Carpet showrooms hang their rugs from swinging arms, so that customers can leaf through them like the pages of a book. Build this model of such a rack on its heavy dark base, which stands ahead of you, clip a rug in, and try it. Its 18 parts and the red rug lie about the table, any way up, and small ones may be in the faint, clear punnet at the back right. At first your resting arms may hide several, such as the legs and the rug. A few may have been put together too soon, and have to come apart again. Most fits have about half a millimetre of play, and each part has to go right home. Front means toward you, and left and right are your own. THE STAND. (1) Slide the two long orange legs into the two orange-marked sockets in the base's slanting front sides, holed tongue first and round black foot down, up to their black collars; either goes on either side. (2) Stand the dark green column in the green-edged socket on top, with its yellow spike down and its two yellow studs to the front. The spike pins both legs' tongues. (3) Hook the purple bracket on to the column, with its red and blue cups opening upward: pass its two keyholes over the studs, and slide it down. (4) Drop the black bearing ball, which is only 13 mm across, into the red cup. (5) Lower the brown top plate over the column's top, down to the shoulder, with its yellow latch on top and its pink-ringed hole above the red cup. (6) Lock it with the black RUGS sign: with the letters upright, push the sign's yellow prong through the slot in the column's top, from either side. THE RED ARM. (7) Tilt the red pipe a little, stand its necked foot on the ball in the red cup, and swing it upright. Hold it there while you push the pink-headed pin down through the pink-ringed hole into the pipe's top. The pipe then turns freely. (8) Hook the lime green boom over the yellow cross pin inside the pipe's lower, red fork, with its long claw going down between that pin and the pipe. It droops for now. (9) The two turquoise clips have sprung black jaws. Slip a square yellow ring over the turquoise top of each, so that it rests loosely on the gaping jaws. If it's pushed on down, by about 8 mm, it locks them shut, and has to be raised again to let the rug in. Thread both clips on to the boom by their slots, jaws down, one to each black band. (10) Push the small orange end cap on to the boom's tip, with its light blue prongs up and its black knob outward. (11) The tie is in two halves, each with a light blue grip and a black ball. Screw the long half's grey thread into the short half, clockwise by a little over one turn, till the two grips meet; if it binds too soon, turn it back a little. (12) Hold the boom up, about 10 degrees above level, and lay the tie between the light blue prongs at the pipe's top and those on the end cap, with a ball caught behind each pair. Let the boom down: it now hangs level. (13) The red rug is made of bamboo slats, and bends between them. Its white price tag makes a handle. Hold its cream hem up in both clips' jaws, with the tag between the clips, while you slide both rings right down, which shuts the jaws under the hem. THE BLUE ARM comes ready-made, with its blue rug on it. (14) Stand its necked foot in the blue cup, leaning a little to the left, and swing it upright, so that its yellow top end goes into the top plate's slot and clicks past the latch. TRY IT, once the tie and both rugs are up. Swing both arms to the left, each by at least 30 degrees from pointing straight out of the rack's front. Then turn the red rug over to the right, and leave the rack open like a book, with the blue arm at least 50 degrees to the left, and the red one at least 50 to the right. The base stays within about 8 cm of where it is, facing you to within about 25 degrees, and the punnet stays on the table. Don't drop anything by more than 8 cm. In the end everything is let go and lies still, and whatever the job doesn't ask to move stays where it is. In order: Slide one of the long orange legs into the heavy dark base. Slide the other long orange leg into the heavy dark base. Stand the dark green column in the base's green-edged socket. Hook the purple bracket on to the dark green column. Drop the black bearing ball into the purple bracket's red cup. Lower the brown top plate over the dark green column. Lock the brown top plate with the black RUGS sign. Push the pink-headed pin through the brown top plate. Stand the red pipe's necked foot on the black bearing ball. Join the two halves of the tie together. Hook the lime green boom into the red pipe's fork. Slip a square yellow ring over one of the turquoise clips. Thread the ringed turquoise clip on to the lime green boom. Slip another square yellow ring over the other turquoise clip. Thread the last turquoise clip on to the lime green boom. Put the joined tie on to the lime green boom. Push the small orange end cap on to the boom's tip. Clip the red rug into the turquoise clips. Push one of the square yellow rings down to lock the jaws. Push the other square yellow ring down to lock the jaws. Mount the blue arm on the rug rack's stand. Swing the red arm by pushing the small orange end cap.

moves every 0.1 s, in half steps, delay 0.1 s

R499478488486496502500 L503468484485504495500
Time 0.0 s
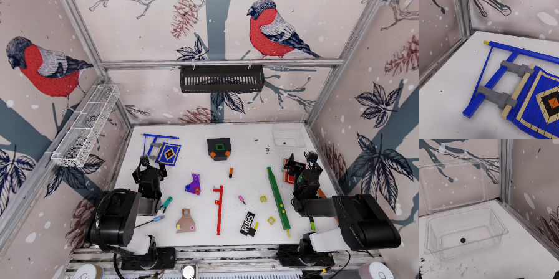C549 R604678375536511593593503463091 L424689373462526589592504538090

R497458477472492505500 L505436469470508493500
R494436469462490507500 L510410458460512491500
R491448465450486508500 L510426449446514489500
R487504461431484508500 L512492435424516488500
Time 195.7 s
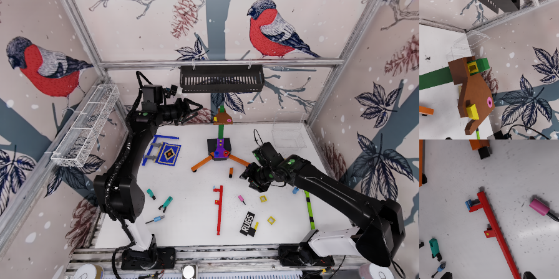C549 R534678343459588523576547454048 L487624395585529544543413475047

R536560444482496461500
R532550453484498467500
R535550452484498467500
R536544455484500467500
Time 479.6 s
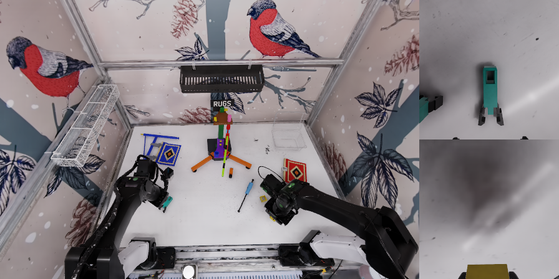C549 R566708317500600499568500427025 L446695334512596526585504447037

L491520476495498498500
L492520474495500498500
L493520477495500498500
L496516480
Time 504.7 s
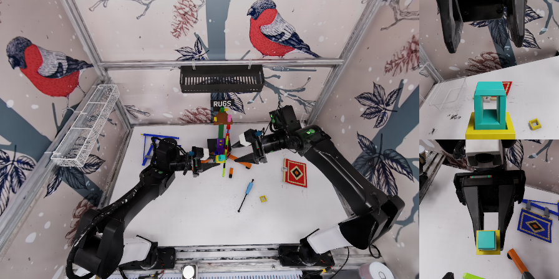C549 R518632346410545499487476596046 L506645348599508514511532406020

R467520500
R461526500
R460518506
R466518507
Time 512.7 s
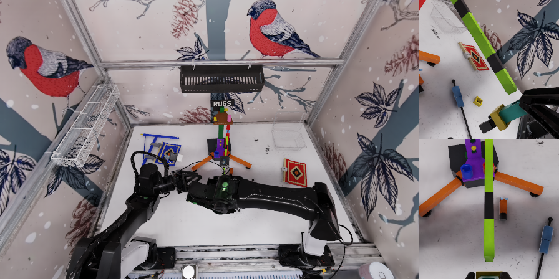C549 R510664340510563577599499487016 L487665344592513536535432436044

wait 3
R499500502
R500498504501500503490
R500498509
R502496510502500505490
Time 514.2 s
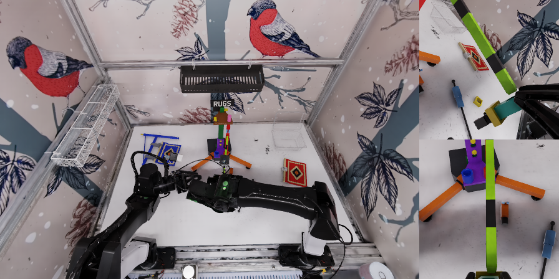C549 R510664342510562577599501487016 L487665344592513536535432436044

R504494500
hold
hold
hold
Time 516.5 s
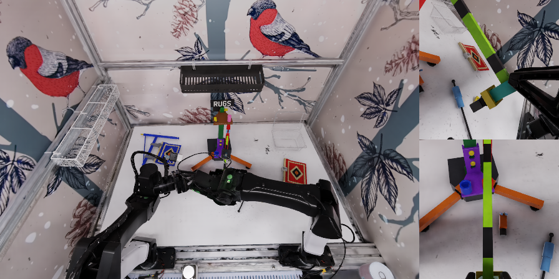C549 R512663348510561578599500488016 L487665344592513536535432436044

hold
hold
hold
hold
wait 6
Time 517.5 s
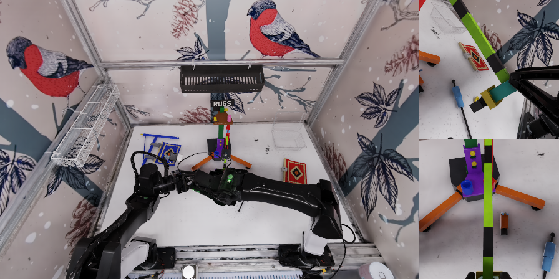C549 R511662348509562578599501488016 L487665344592513536535432436044

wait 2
R499498506
R501498512
R502498514
R501496518
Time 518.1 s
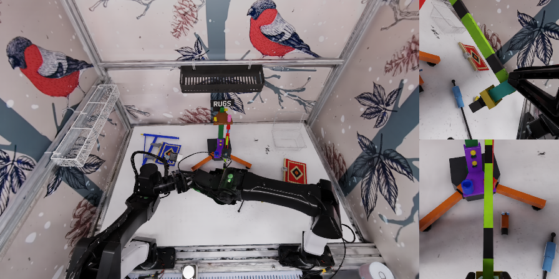C549 R511662348509562578599501488016 L487665344592513536535432436044

R501496518
R500498515
R499496517
R499496517
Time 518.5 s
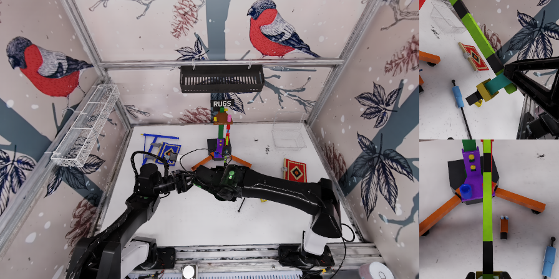C549 R512662351509562578599501488016 L487665344592513536535432436044

R499496517
R499496517
R498496519
R497496516
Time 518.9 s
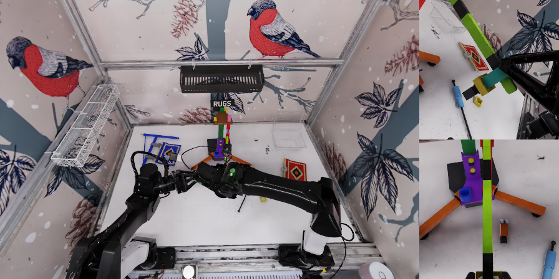C549 R512662353509562578599500488016 L487665344592513536535432436044

R497496516
R496496518
R498496519
R497496521
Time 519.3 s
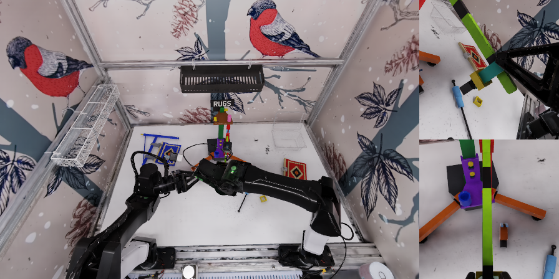C549 R513662355509562578599500488016 L487665344592513536535432436044

R495494520
R496494518
R495494520
R496496523
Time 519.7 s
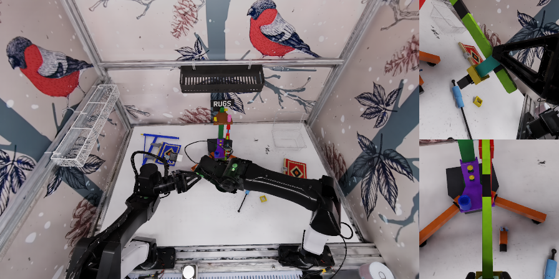C549 R513662357509562578599500488016 L487665344592513536535432436044

R495496522
R495496522
R494496524501500503490
R495496522
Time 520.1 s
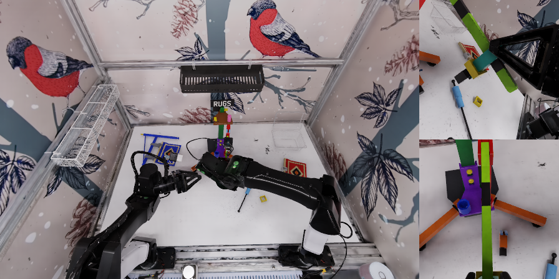C549 R514661360509563577599500488016 L487665344592513536535432436044

R494496524
R492496523
R492498523
R491500525
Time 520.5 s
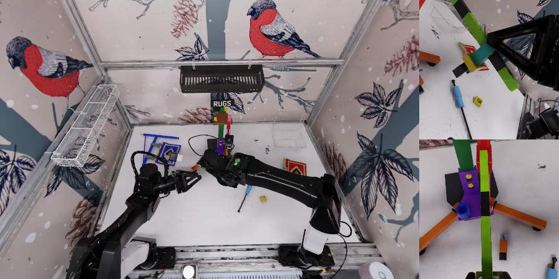C549 R515661362509563577599501488016 L487665344592513536535432436044

R491500525
R491500525
R490502526
R490502528
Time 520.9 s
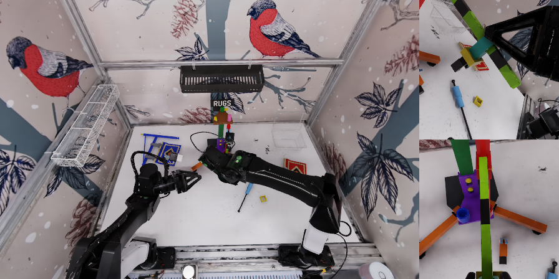C549 R515660364509563577599501488016 L487665344592513536535432436044

R490504526501500503490
R490506528
R490508528
R488508527
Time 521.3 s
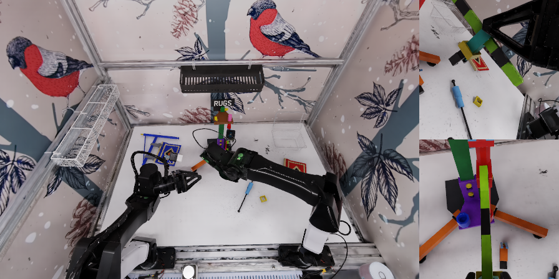C549 R516659366508563577599502488016 L487665344592513536535432436044

R486508527
R487506529
R487508529
R489508530
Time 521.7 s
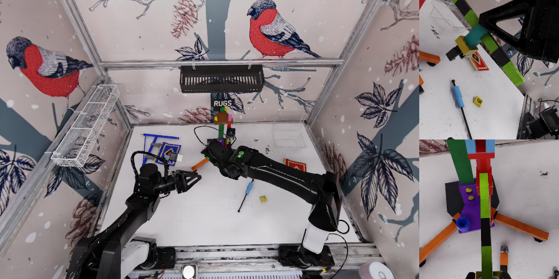C549 R516659369508563577599502488016 L487665344592513536535432436044

R487508529
R487506529
R487506529
R488506532
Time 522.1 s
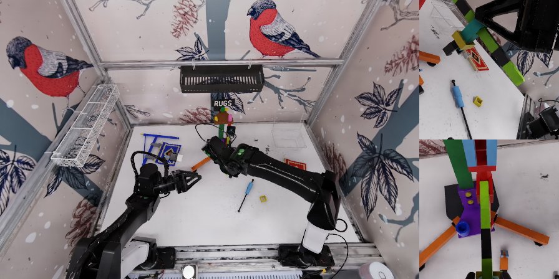C549 R516659371508563577599502488016 L487665344592513536535432436044

R489508530
R489508530
R488506532
R488506532
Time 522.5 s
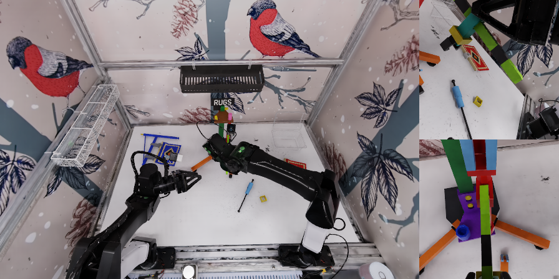C549 R517658373507564577599502489016 L487665344592513536535432436044

R488506532499502502490
R488508532
R490508528
R491512525
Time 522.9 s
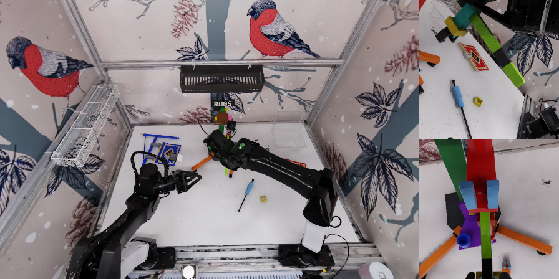C549 R517657376507564577599503488016 L487665344592513536535432436044

R490514526
R490514526
R490514522
R488514517
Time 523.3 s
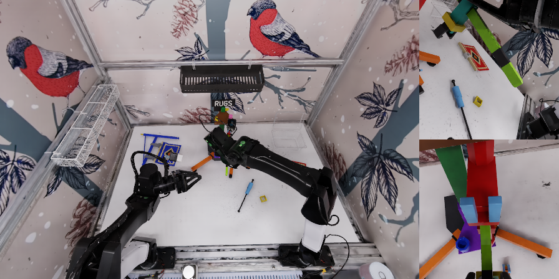C549 R517657378508564576599503488016 L487665344592513536535432436044

R488512517
R488512517
R488512517
R488512512
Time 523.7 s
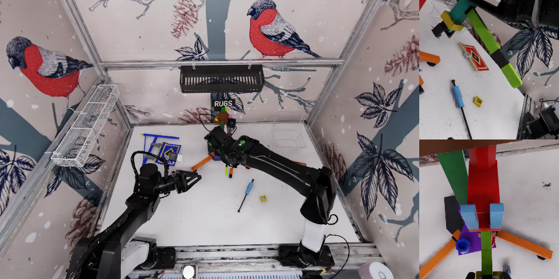C549 R517658379508564576599502488016 L487665344592513536535432436044

R491506505
R495502502
hold
hold
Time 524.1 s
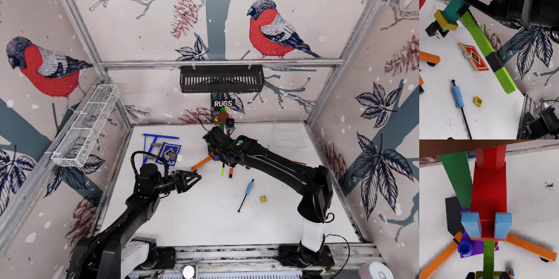C549 R516659380508564576599503488016 L487665344592513536535432436044

hold
R500502500500500500514
R500502500500500500511
R500502500500500500509
hold
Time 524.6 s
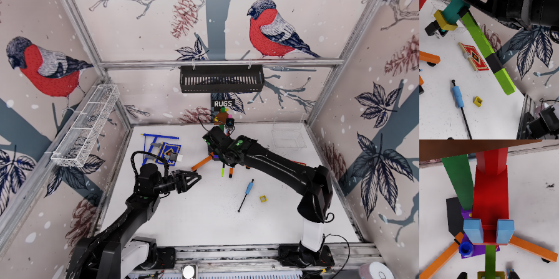C549 R515659381507564577599503488027 L487665344592513536535432436044

R500490480
R497476463
R516462446
R531448431501500498500
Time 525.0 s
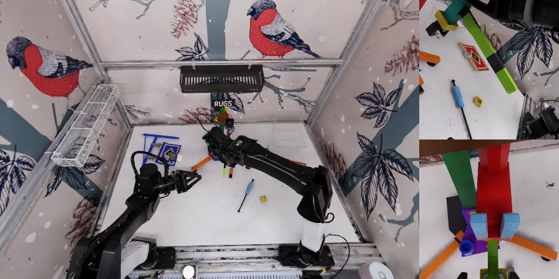C549 R515658379507564576599503488027 L487665344592513536535432436044

R542448436
R573450445505504498500 L516476498500504509500
R591462453506506496500 L532454497502508516500
R604476455505504494500 L545430498505510522500
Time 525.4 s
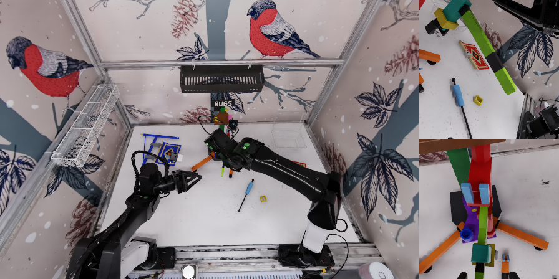C549 R518652371505564577599504490027 L488664344593515535535432436044

R580476468506504496500 L532446497504506520500
R580474473506502496500 L529464498500504524500
R582476473508502497500 L532474497494502528500
R594480466506500496500 L541456497497506531500
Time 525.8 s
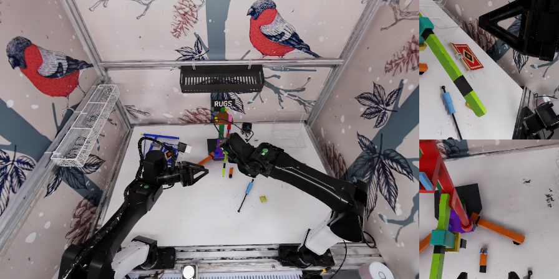C549 R530650365506563578599503490027 L495652344593521529536439429044

R576478473507500499500 L529468500499502526500
R573476474507500499500 L527480499497502527500
R574486472505498498500 L530490496495504531500
R586494464504498495500 L541474497496506533500
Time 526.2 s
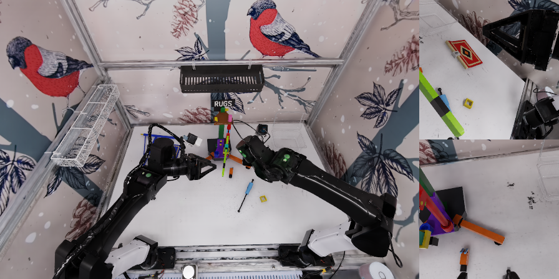C549 R542647361507560579599503489027 L501644344592531525539445426044

R570492470 L529476498500504529500
R567488469 L526486496500504529500
R569496469503496497500 L526498496499504532500
R581504462502494496500 L537494497500506535500
